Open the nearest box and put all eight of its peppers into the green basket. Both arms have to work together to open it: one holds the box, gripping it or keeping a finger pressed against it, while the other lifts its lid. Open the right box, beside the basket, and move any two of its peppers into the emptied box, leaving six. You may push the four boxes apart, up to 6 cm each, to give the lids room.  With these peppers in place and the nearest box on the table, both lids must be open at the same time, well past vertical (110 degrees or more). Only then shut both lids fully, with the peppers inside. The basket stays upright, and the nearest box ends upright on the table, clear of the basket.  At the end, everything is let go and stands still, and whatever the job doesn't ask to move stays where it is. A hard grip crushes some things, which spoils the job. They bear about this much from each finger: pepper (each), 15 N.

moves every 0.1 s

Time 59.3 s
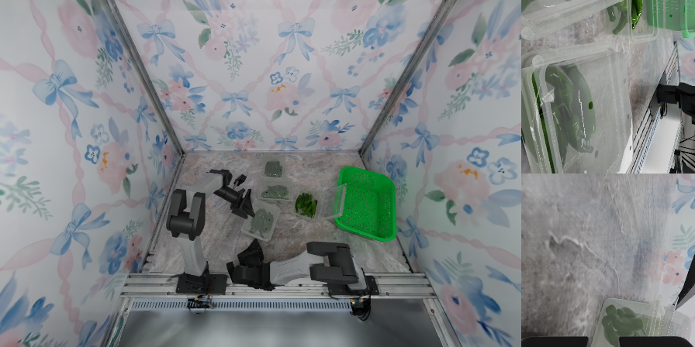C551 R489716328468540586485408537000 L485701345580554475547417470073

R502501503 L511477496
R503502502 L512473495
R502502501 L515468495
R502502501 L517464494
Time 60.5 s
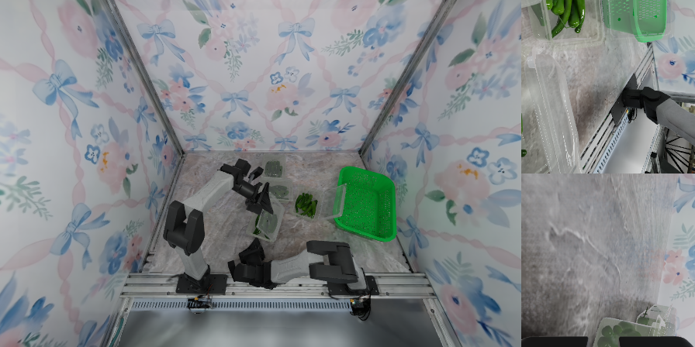C551 R490717329468540586484408537000 L505680337580553472546416471073

R500498501 L539484490503497500500
R500498501 L540488492503497500500
R500499502 L540494493504496500500
L540499493504496500500
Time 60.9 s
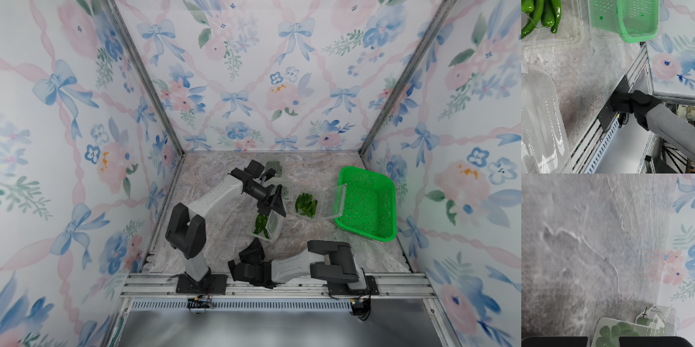C551 R489716330468540586485408537000 L517678333580553471546416471073

R501498490 L538506493504495500500
R502497478 L537513492503495501500
R505489470498505503500 L534517493502495501500
R508481465496510506500 L532516495502496501500
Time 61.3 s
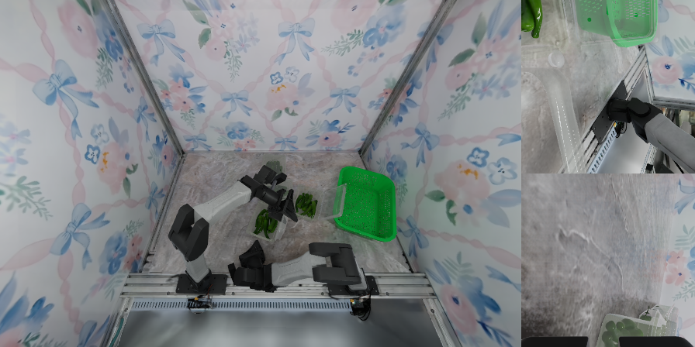C551 R490716325468542585486409539000 L527680329580554473546417469073

R510470467494516510500 L523513499501496500500
R515463472493520513500 L514512502501496501500
R522462475492522513500 L506510502500496501500
R527464475492523511500 L504508501500497502500
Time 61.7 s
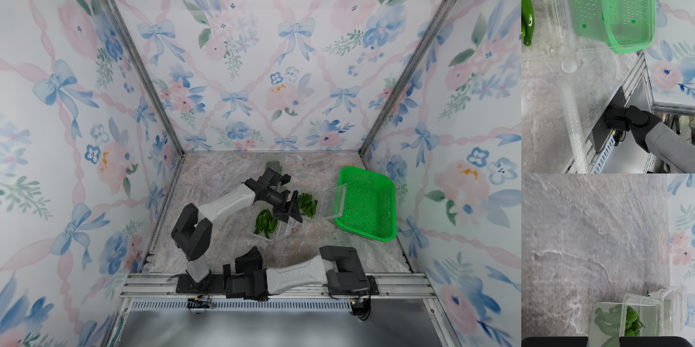C551 R488705317473545585505412548000 L531681330581553474545416469073

R530467476492523510500 L497504502500497502500
R530467477491523510500 L491499504500498502500
R532469481490523510500 L491489503
R532471484489522510500 L493479500
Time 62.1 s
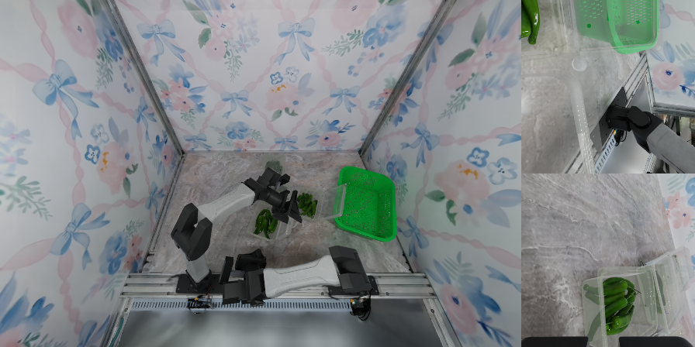C551 R493692311485551585532421553000 L530681330580554475547417471073

R533471488488521510500 L488475506502500501500
R532470490486520512500 L481476512503502501500
R532469495485519513500 L470489517504503503500
R531469500485518515500 L463501517503505505500
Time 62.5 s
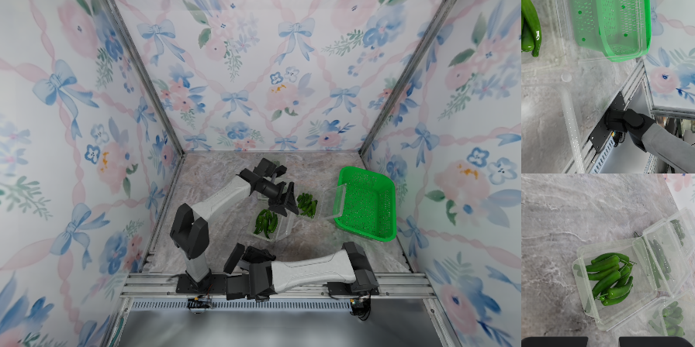C551 R501682309492560580552434555000 L525674336580555478547418467073

R530471506485518515500 L461513515501507506500
R529474507485518514500 L460517512501509506500
R526478508484517514500 L460515511501509505500
R524482508484516514500 L459511510503510504500
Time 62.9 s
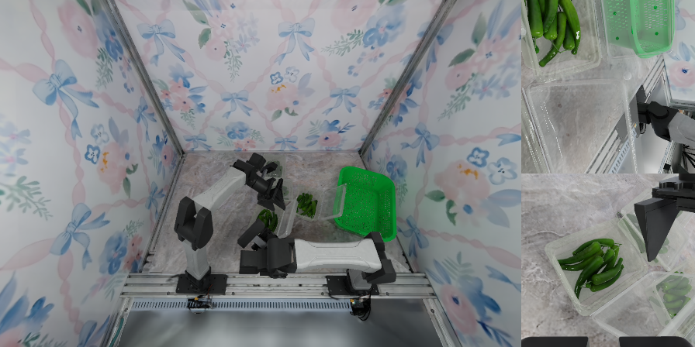C551 R511673314495570572572453551000 L513679344575561475551422464073

R524485510484516514500 L459506509505507503500
R524487511485517514500 L458504508506505503500
R524492513485518513500 L457499504509500504500
R524497514485517511500 L457495503511497505500
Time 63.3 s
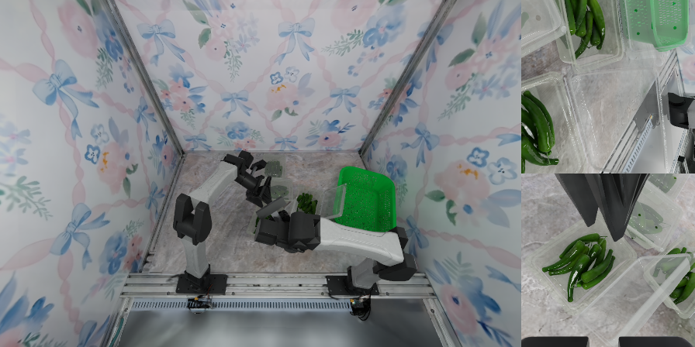C551 R519667321494578563587474541000 L501681349573564477553425460073

R517503508489512506500 L468493499510498504500
R513506506490510505500 L471489495509498505500
R510507505491509505500 L474489494507498506500
R509506507491509506500 L474492493505498507500
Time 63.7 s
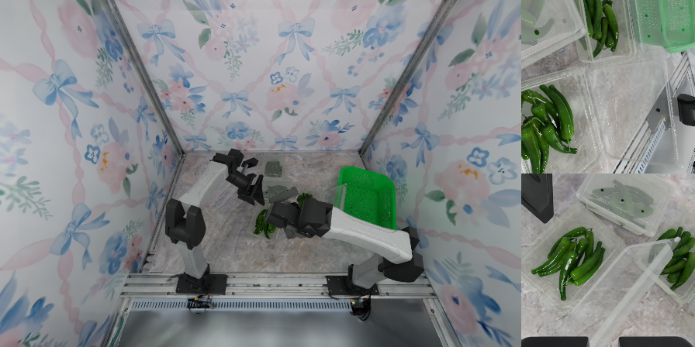C551 R525667325496583556593483532000 L493679350572568485557430457073

R508503508493509506500 L475493494504498506500
R505502506494507506500 L478493493503499506500
R502503504494506505500 L482492492501500506500
R502504503494505504500 L484491492501500505500
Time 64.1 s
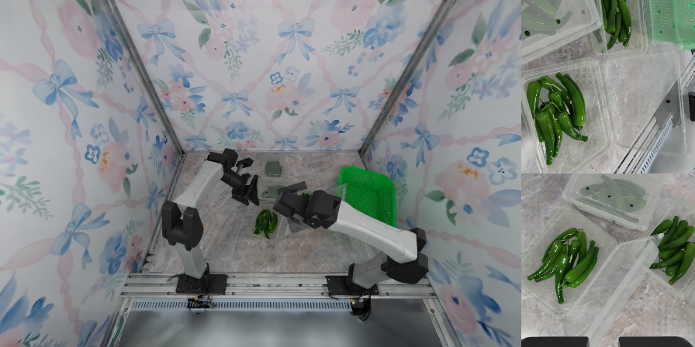C551 R529667328495586551596491526000 L487678349569571486561433459073

R502504504495505503500 L486490494501500505500
R502504504496505503500 L486490496502500505500
R503503504496505503500 L486490496502500505500
R503503504496505503500 L487492496501500504500
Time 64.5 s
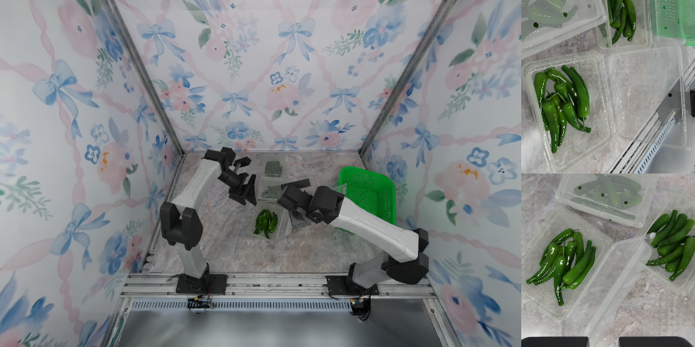C551 R530667330494587549598495521000 L484676349566573485564434459073

R501503502497503502500 L490494496501500503500
R499503500 L493495497501501503500
R497503498 L495496498502501502500
R498503499 L496496499502501502500
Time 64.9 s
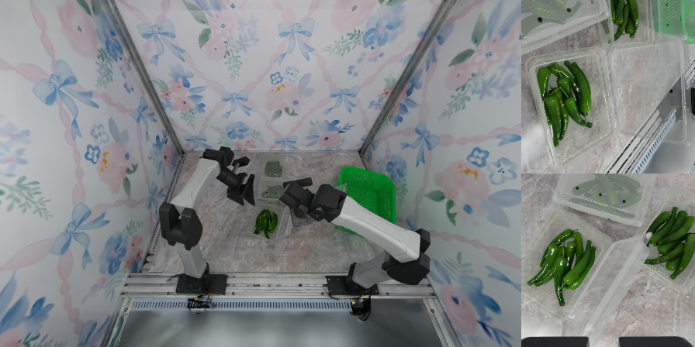C551 R531667330493588547598497520000 L483675348565574485564435460073

R498503499 L497497499
R498503499 L497497499
R499503500 L497498500
R499503500 L498499500
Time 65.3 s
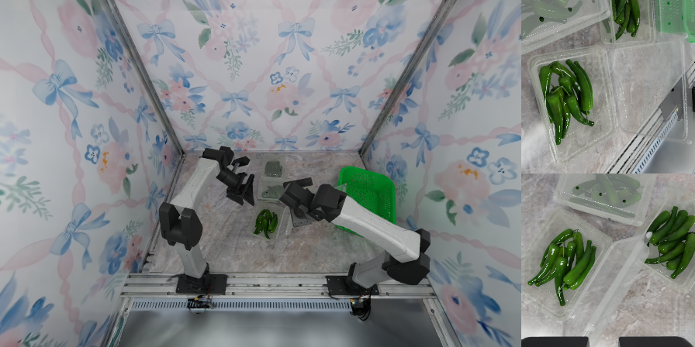C551 R531667330493588547598497520000 L482675348564575485565436459073

R499503500
R499503500
R499503500
R500503501
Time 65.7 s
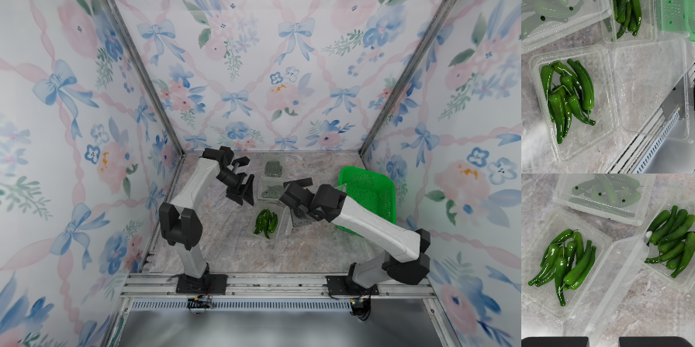C551 R531667330493588547598498519000 L482675348564575485565437459073

R500503501
R500502501
hold
hold
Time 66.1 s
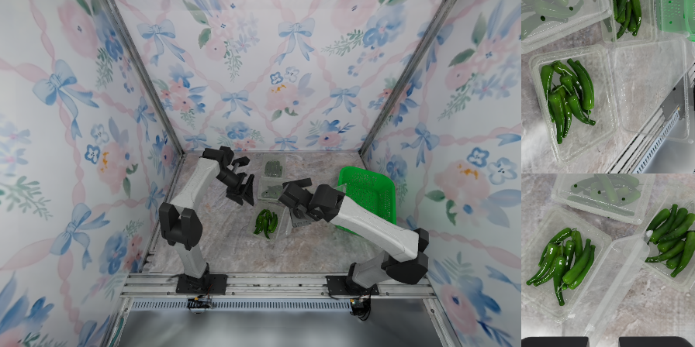C551 R531668330494588547598497519000 L482675348564575485565437459073

hold
hold
L505508502499498502460
L510518504497497504460
L515530506495496506460
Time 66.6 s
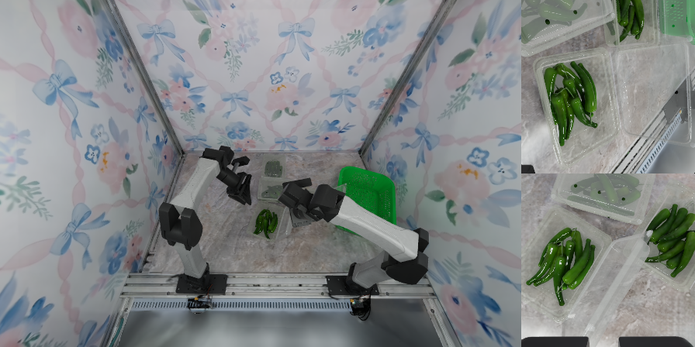C551 R531668330494588547598497519000 L482676349563576487567438460027

L518540507492495508463
L521548508490495510484
L522552510489494511500
R492497508500504502500 L520553510491493511500
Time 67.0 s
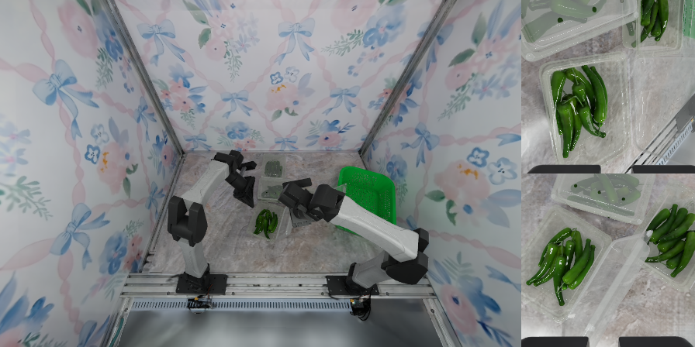C551 R531668330494588547598497519000 L487686351557580483573441466000

R485495516499507504500 L520552509492492510500
R477497525497510505500 L517552507494492509500
R474499529495512505500 L516552507495492507500
R475508528493511502500 L511549504496494505500
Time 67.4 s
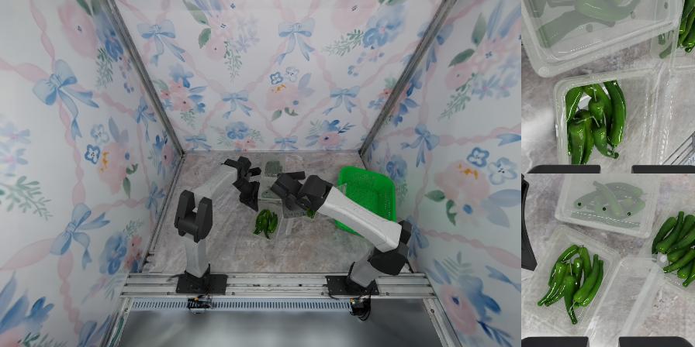C551 R523668339495589545599500510000 L491698352552584483579445473000

R476515524492510500500 L507544503497496503500
R485523519490509497500 L505539502498498502500
R493527515489509495500 L504537501
R509520504492507496500 L500531501
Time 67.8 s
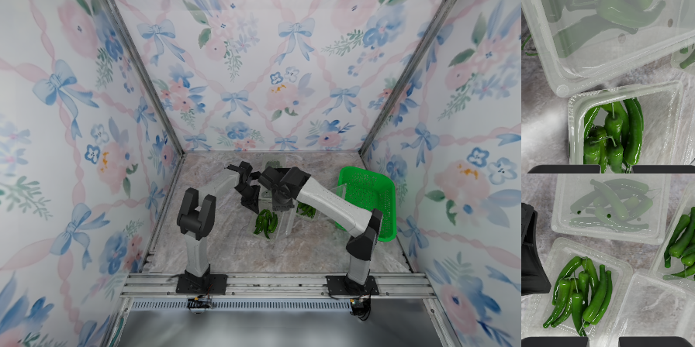C551 R518677347502593538600497501000 L491707353551584484580446474000

R521512495495504498500 L495526501498499502500
R529507488498502500500 L493520500497499502500
R529502487 L493516499497500501500
R526500491502500504500 L491515499497500501500
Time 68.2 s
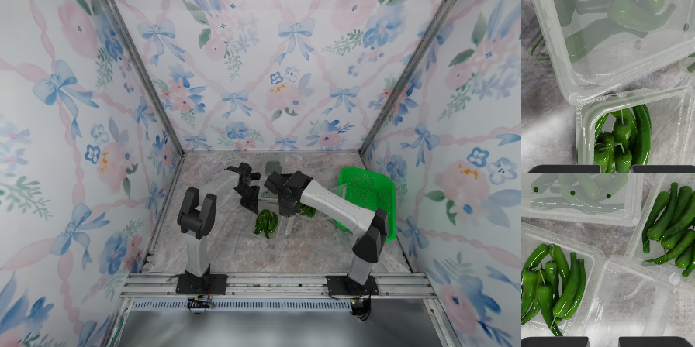C551 R527684343508594532600492498000 L490709354551584485581447474000

R523503493503500505500 L491515498497500501500
R514502497503499504500 L494515496496500502500
R506500500503499504500 L497515494496501502500
R498495503503499504500 L498515493496501502500
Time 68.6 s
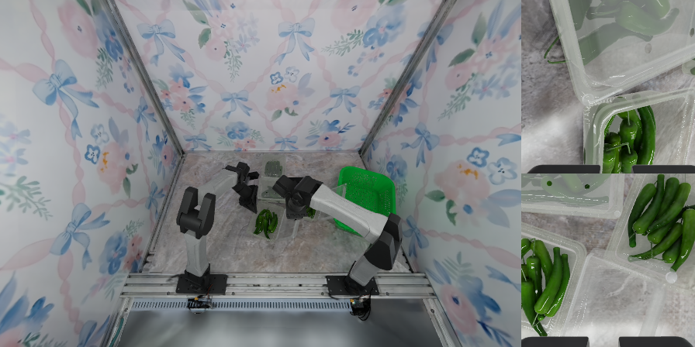C551 R532686341507594533600494497000 L489709355552585486581447474000

R497494503503499504500 L498515493495501502500
R492489503502499503500 L501509492495501502500
R486486505 L505502491496501501500
R478480509503500504534 L505490492497500502500
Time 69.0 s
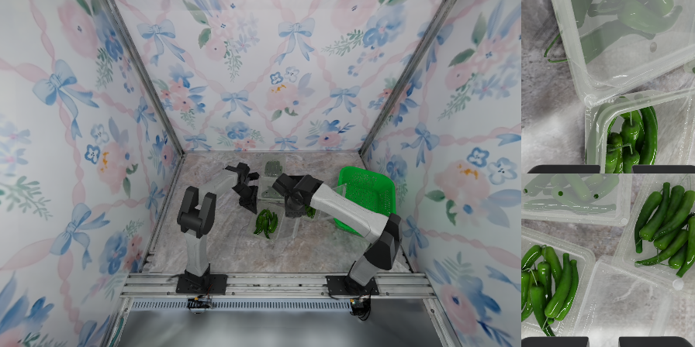C551 R530683343503593535600497497002 L489710355552584485581446475000

R473480512503501505534 L504480493497500502500
R472482511503501505528 L501473492498500501540
R471482510504502506506 L499468492500500499540
R471480511505503508500 L490471487506500493540
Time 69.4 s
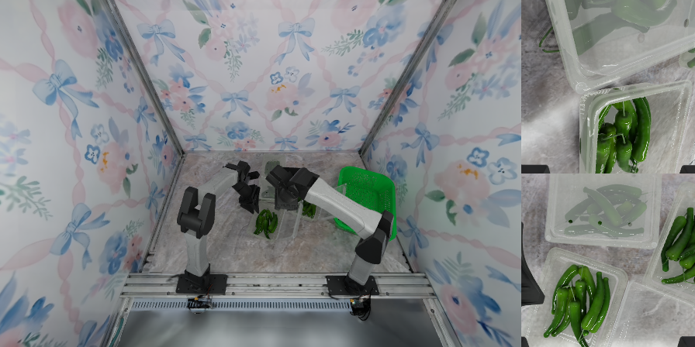C551 R520676349496591541600506497034 L489706353550585483581447476038

R470479512506504509500 L482471483511500487540
R468479513507505511500 L475473481516501483528
R466480514508505512500 L471477485518501481517
R463484509507501511500 L472483490522503481500
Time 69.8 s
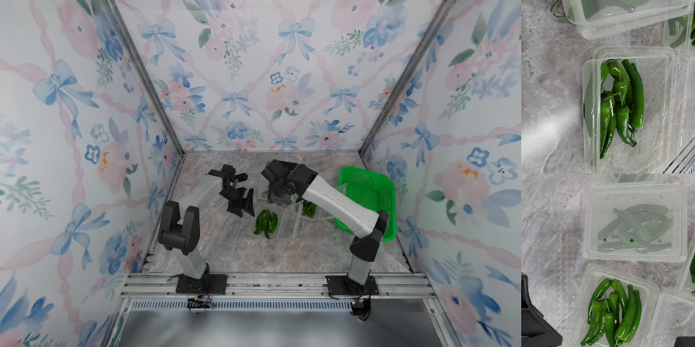C551 R511668352487587547598518496033 L479700346560579493575441471074

R461487505505498510500 L474487490524505483500
R467500492502493506500 L473488490526505484500
R475512480499489503500 L472487491528506484500
R485523470496492497500 L470488491529506485500
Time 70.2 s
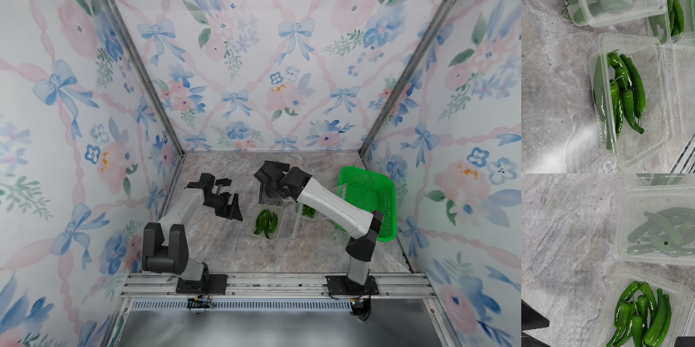C551 R502669350479585548597522502033 L468699343570570509567438459074

R492527465494496493500 L470488490529506485500
R495521466495502491500 L470489489529505489500
R499523468495506488500 L471488488528504491500
R504522478496508488500 L483489489521504494500
